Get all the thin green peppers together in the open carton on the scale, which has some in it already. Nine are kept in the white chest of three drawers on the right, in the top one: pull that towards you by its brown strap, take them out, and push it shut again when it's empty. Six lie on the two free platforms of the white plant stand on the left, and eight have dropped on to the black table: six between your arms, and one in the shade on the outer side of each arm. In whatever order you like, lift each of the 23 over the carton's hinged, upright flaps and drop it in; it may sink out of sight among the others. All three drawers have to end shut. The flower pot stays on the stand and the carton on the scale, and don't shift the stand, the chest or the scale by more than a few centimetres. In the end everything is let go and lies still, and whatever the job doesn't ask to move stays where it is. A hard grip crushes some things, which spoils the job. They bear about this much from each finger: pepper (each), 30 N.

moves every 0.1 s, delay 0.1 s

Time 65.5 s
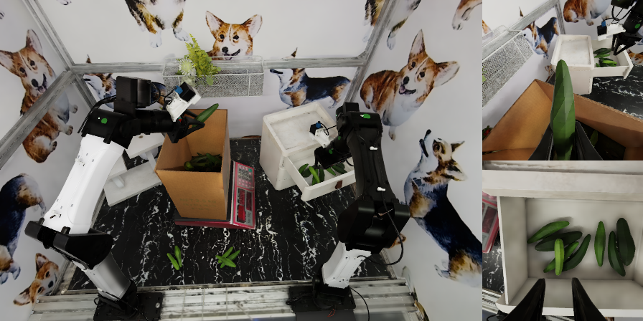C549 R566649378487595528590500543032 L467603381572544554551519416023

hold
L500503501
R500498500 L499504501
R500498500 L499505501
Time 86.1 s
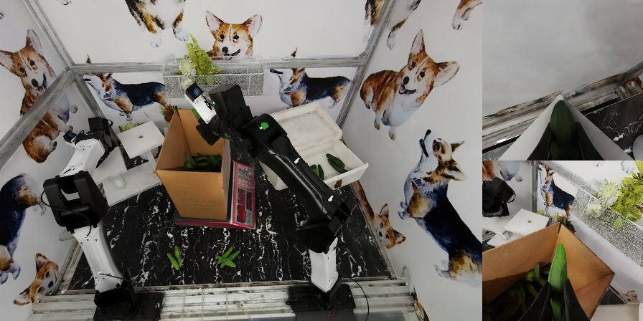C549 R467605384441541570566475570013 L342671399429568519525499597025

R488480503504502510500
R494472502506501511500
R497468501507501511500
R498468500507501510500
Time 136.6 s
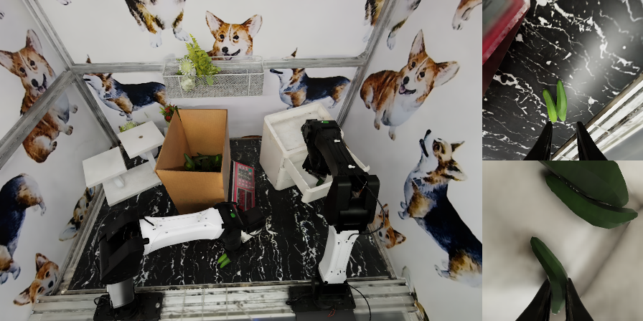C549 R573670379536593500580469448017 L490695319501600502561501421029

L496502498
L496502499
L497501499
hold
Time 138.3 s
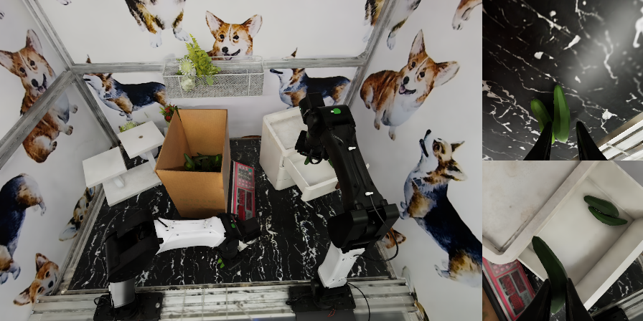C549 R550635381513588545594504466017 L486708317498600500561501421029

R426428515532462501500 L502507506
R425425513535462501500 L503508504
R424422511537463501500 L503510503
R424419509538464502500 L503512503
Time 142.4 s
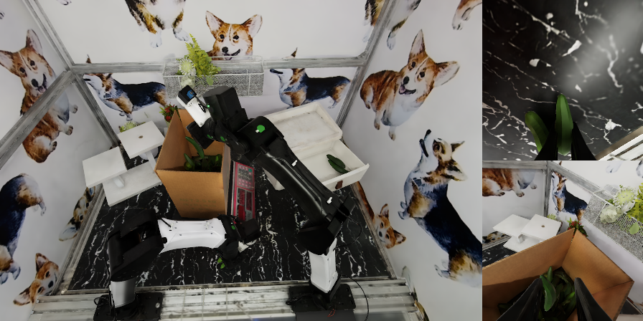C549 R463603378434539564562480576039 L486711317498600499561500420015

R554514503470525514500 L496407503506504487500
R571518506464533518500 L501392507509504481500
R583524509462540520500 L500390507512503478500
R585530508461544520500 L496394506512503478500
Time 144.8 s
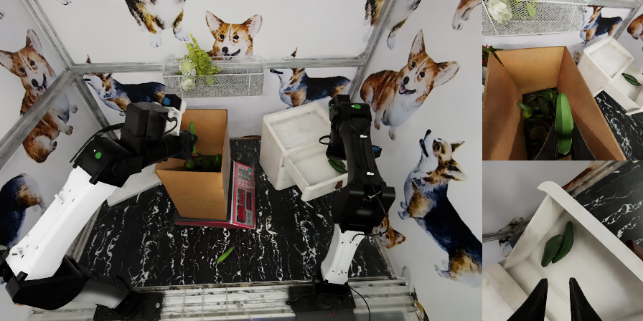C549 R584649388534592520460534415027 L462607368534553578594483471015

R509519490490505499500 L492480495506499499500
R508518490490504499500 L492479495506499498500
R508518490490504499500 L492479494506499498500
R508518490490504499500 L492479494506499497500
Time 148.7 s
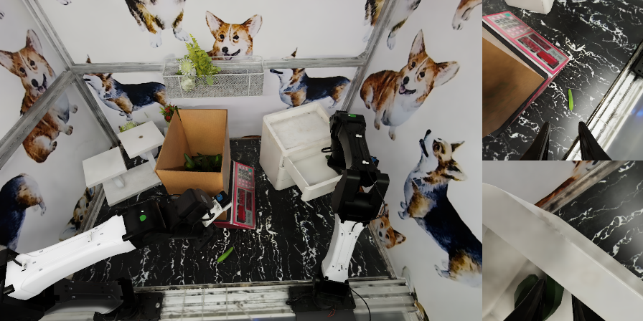C549 R592669388535594500453518414028 L478663323536587533565501424034

R497503502499498502494 L512577489489494508500
R497503502499498502494 L508568490490494507500
R498503501499499501494 L505560490492494506500
R498502501499499501494 L500545490494495505500
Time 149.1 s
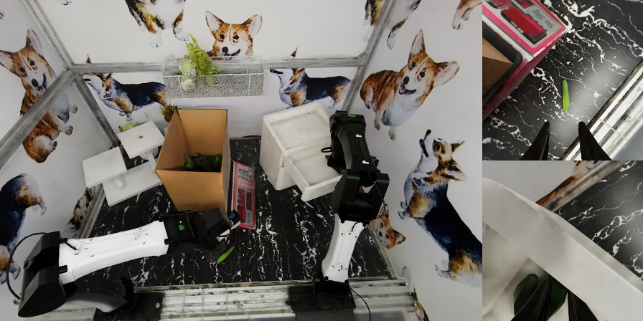C549 R591669388534594500454517413022 L480684320526593524568500426034

R498502501500499501494 L496535489495497505500
R498502501500500501494 L495521491497498504500
R498502501500500501495 L496512494498499503500
R498502500500500501495 L496508495498499503500
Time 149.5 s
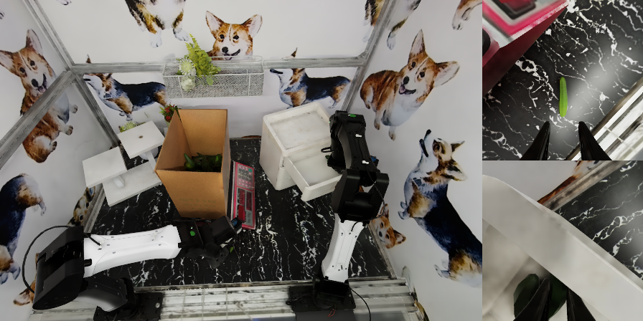C549 R592669388534594500454517413019 L480693319523595521569499428034

R498502500500500501507 L494507495498499503500
R499501500 L494508494498499503500
L494507494498499503500
L494506495498499503500
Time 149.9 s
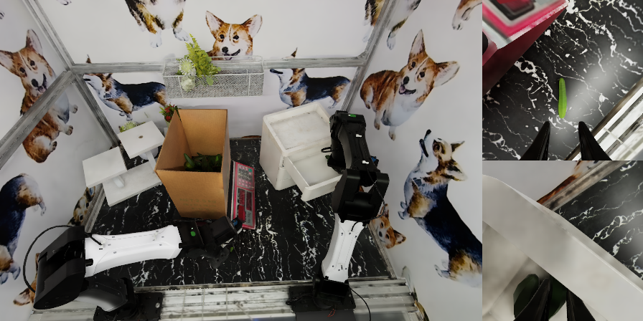C549 R592669388534594500454517413019 L480694319523595521570499428034

L495505496499499503500
L495504497
L495503497
L496502499
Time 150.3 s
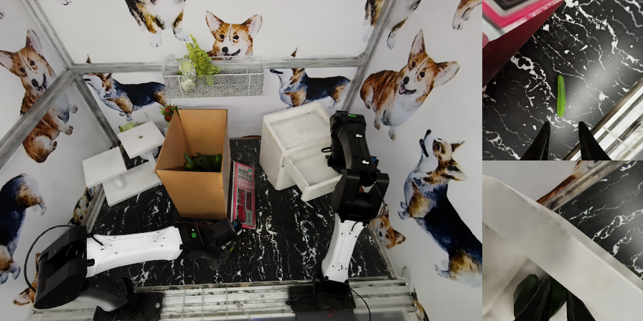C549 R592669388534594500454517413019 L480695317521596520570499429034

L497500500
hold
hold
hold
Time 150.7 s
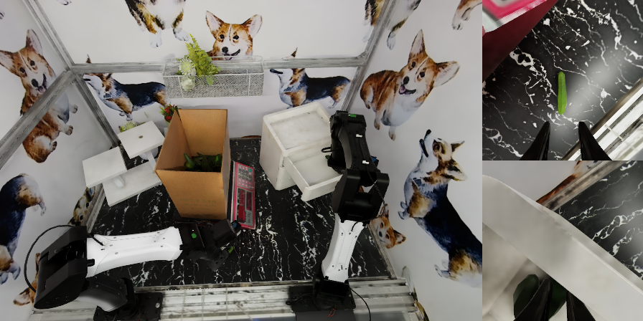C549 R592669388533594500454517413019 L479695317520596519570500429034

hold
hold
hold
hold
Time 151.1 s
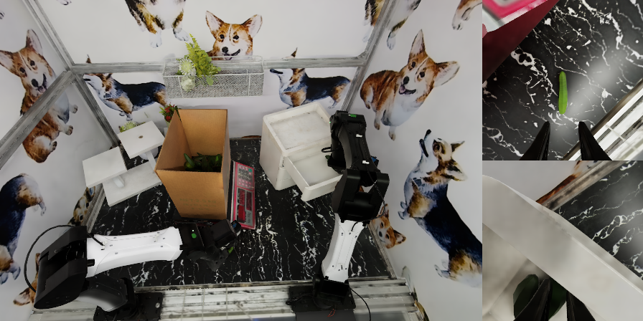C549 R592669388533594500454517413019 L479695317520596520570500429034

hold
R496490499501497499500 L508508505501502496500
R493480498502495499500 L515517509503504493500
R485459497506487498500 L515532510502504494500
R475439496510480497500 L513541508501503496500
R462418494515470496500 L508535506500502498500
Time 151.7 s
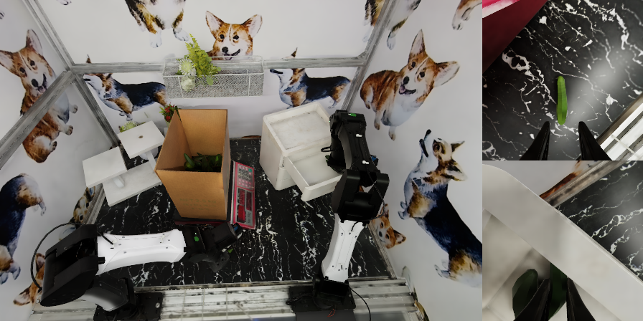C549 R589668388532595502458515410019 L480702318521596520569501427034

R453403491520464496500 L504526504499501499500
R443403491523459496500 L504513504
R436412494524457496500 L504507504
R429424499525456496500 L503504503500501497495
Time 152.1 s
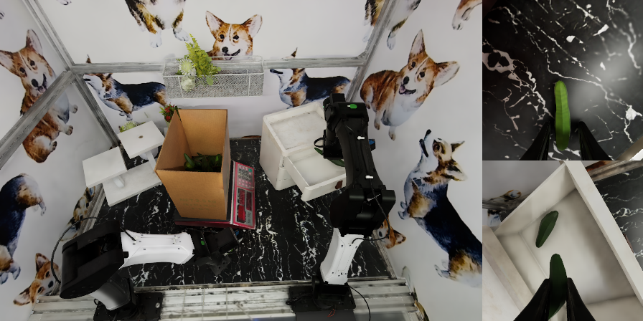C549 R573644386526592528492531405019 L480711318519596520568501427034

R426429504526456496500 L502503502499501498495
R424430507529457496500 L501503502499501499494
R424426508532458497500 L500503502499500499494
R423424506535458497500 L500503502499500499494
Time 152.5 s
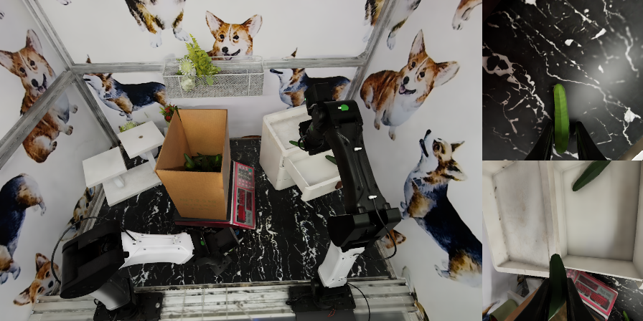C549 R548629385506585552533547418019 L480711318520596520568501427027

R423421505537459497500 L500503501499500500494
R422420503539460496500 L499503500499501500494
R422418502541460496500 L500503500499501500494
R422420501543460493500 L499503499499500500494
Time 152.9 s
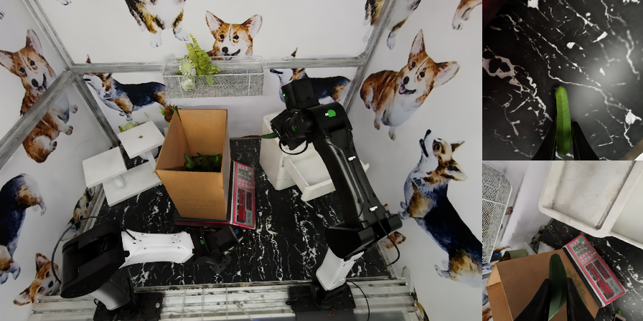C549 R522617385480571567564562454019 L480711319521596520568500427018

R423421499545461491500 L499503499499500501494
R424429497546461484500 L499503499500500501494
R426437498547462479500 L499502498500500501495
R433453501546465473500 L499502498
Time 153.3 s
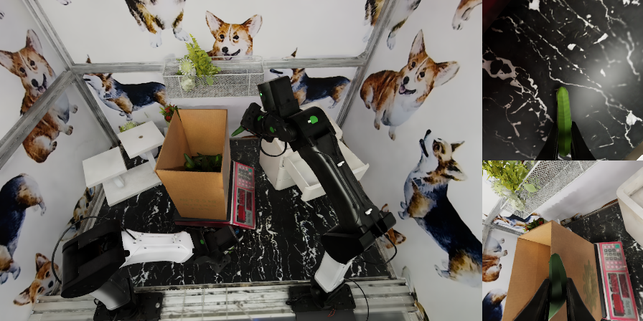C549 R497604382455553572580560506019 L481711319521596520568500427014

R440465502545468469500 L499502498
R448473502544472468500 L499503497
R453474501543474469500 L499503497499500501507
R460475501540479474500 L499502498
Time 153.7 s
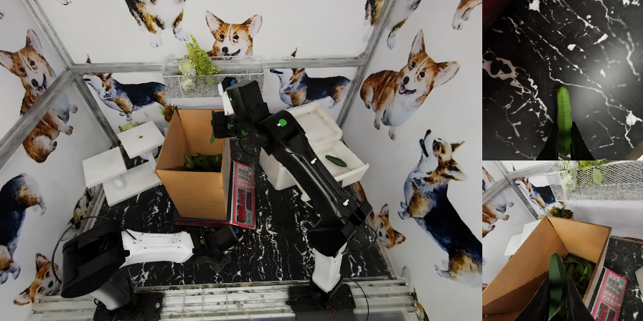C549 R476605381442546567581525553019 L481711319521596520568500427014

R465476502536482479500 L498502498
R475476502528488487500 L498502499
R481476502521493494500 L498502499
R490471502516498500500 L498503499
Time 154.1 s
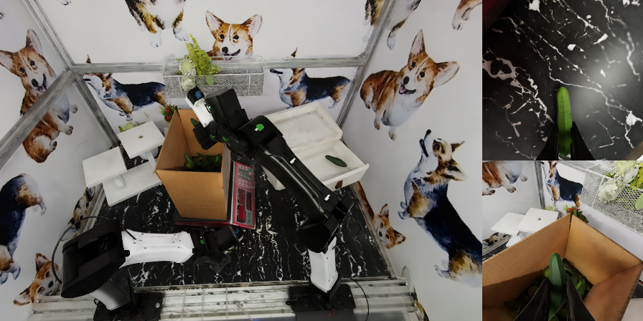C549 R464610381438546564568491573019 L481711319521596520568500427014

R496466502514500504500 L498502498
R500464502512502506500 L498502498
R502464502511502507500 L498502498
R502464502510503508500 L498502499
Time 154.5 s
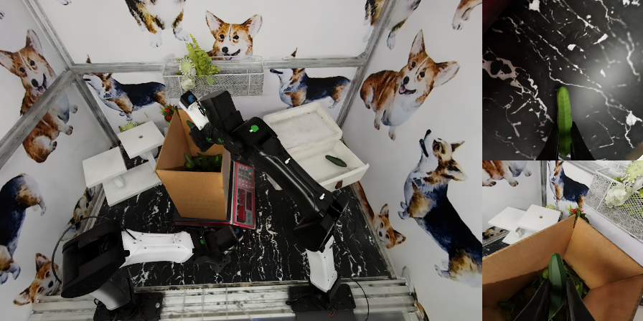C549 R462611381438546563565485574019 L481711319521596520568500427014

R501465502510503508500 L498502499
R501468501509502507500 L498502499
R501475500507501506500 L498502498
R502482499504501504500 L498503498
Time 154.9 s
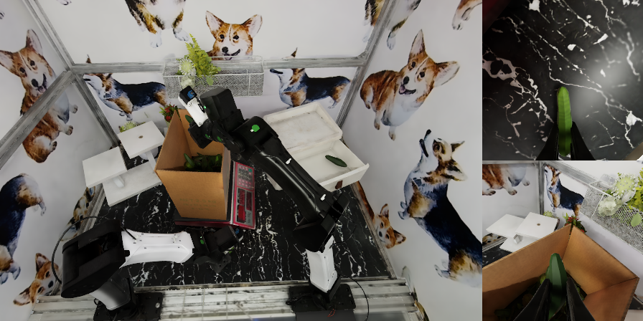C549 R462606382438540567567483572019 L481711319521596520568500427014

R503488498502501503500 L498502498
R504491497 L498502499
R503495497 L498502499
R502498497 L498502498
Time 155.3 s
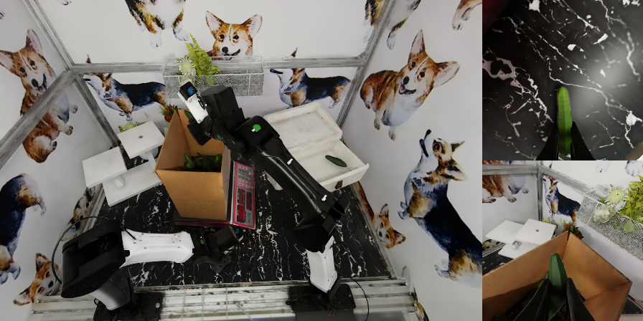C549 R462602382437536569568483571019 L481711319521596520568500427014

R501500498 L498502498
R500503499 L498502498
R500504499 L498502499
R499504500 L498502499
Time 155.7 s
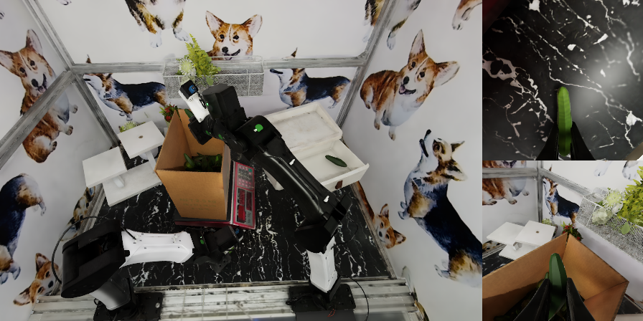C549 R463601382437535569568483571019 L481711319521596520568500427014

R499504500 L498502499
R499505500 L498502498
R499504500 L498502498
R500504500 L498502498
R500503500 L498502499
R500503500 L498502499
R500503500499499499536 L491493494498502504500
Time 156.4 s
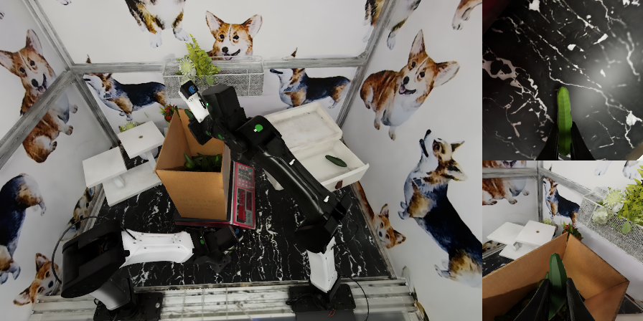C549 R463601381437536569568483571019 L481711319521596520568500427014

R500502500499499499536 L483483489496504506500
R513508500490505504521 L482460490497506504500
R527513501482512508500 L483436492499507501500
R550515503474521514500 L495411501504507492500
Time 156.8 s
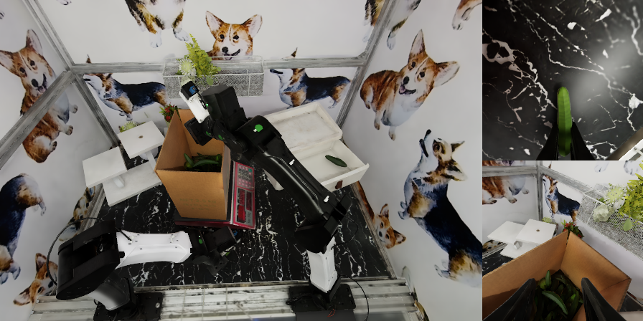C549 R463603381438538568570487571054 L476708316517597516566501424014

R568514505469528518500 L502398508508506486500
R582513507468535520500 L499398509510506484500
R586515507469538520500 L496401509511505483500
R585526505470540518500 L493402508512504482500
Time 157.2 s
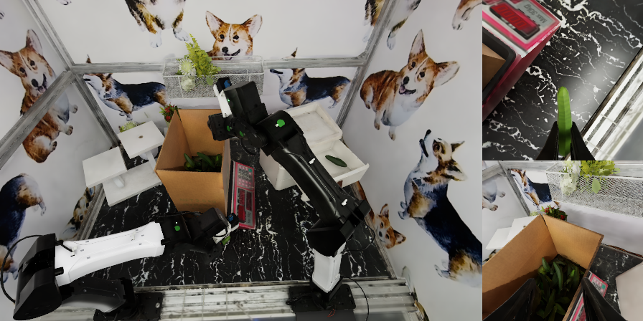C549 R483605383450548572586516549054 L478680320532592523562498421014

R585534505471541515500 L493400508513504480500
R584539505473542512500 L492397509516503479500
R584539504475543511500 L491395509517502478500
R584540502478544510500 L489395510518499477500
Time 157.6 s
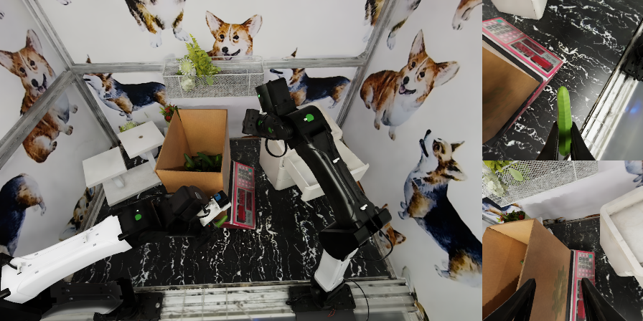C549 R509612386471562573593538504054 L478652324549581534560497420014

R584539500480546510500 L486394512519497476500
R584538499482547510500 L482396517518492475500
R584536499484549509500 L479395522518487474500
R584537498487550508500 L475402534515480475500
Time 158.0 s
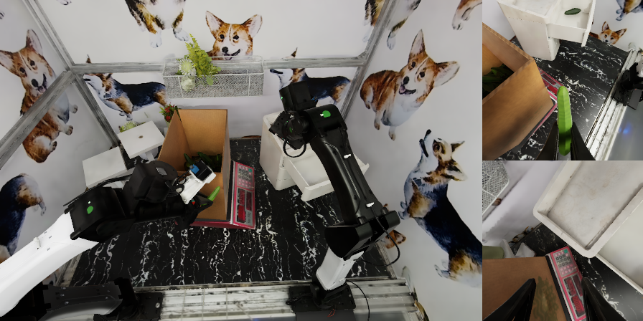C549 R533623388496575566579543456054 L475624330561562549564497423014

R583539498488550508500 L473408545513475475500
R582544499489550506500 L472433561508470481500
R583544500491550505500 L473456570504469487500
R579549503491546503500 L476479566501473492500
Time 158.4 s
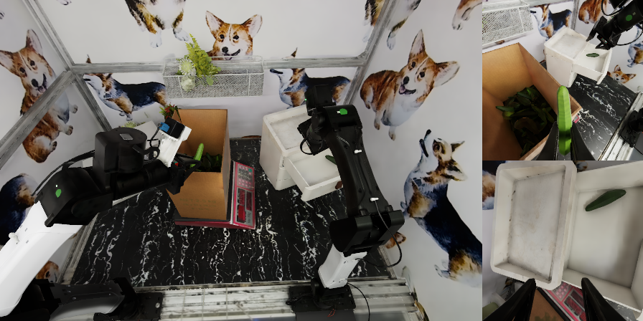C549 R561633389522582553537543418054 L467603350553547571582491444014

R576552504491543502500 L479491557499477495500
R564549506491534500500 L483491539501484496500
R555546508492527498500 L486485527503488496500
R539538507493517497500 L488478512505493495500
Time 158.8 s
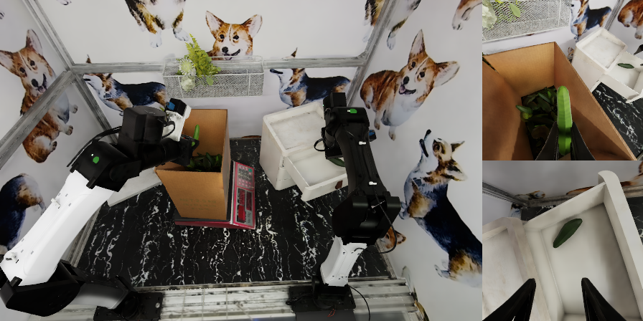C549 R579645391534586537505538408054 L464609366539553575591489460014

R530533504492511497500 L490473503507495495500
R520523501493507497500 L492472498507497495500
R515516500494504497500 L493473497507497495500
R512512498495503497500 L493473497507497495500
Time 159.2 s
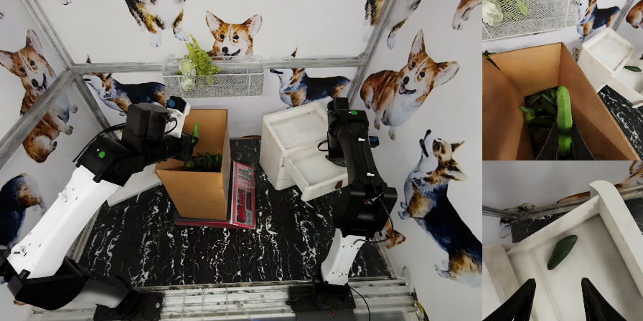C549 R585652393538587530495534406054 L463609369536553576592489464014

R511510498495503497500 L493475497507498495500
R511510497495503497500 L494477497506498496500
R511510497495503497500 L495481497505499496500
R509509497495502497500 L496484497505499497500
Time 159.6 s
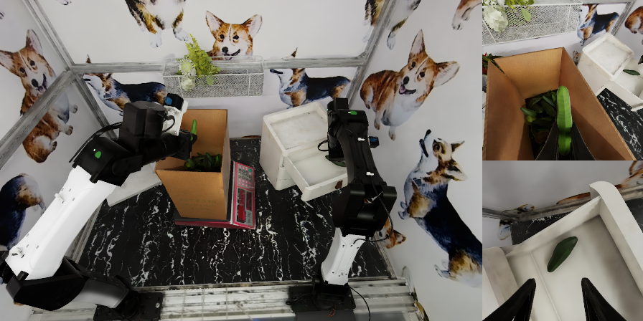C549 R586652393539587530495534406054 L462606369536551578593488465014

R506507497496501498500 L497489497503500498500
R503503497 L499495499
R501501497
L501503502
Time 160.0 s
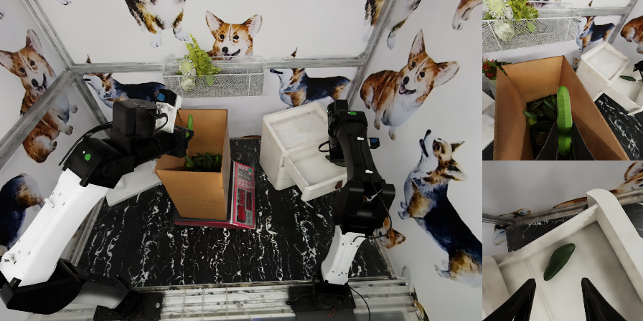C549 R588654393541587526494531405054 L461602368537547580593487465014

L502504501
L502504501
L502504501
L502504501
L502504501
L502503501
L501504501
L501503501
R502508510503499500500 L501503501499500501540
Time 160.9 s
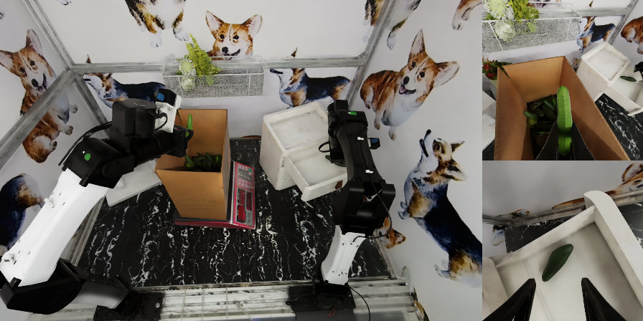C549 R588655393542587525494531405054 L460602368537547581593487465014

R505517519506498499500 L501503501499500501540
R509530521505498499500 L490503498500500501530
R510535521505498499500 L478502495500500502508
R508529516503499500500 L457500491502497503500
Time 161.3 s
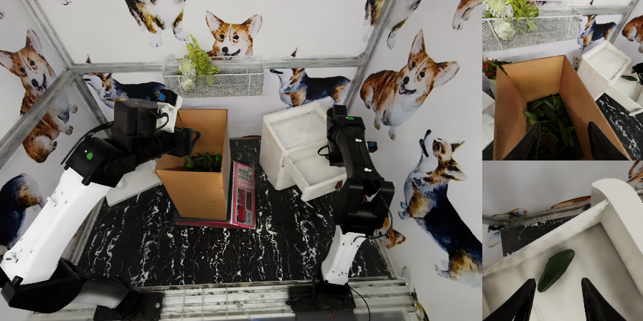C549 R590662395542587525494531405054 L460603369536548580593488466058

R505524512501499501500 L441493485504494503500
R502514510 L428490480506490504500
R500509506 L423489478507488504500
R494506503501499501495 L424495479506485505500
